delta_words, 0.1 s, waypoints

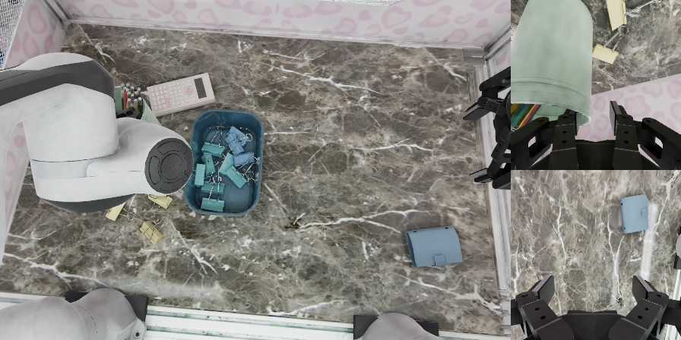R 316 442 163, -1 100 1, -6 1 -100, 85. L -302 601 249, -61 68 41, -57 -1 -82, 32. Camera 754, 0 96 28, 100 0 0

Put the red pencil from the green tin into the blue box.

L right 2 up 4 away 3 tipaway 1 cw 1 open 1
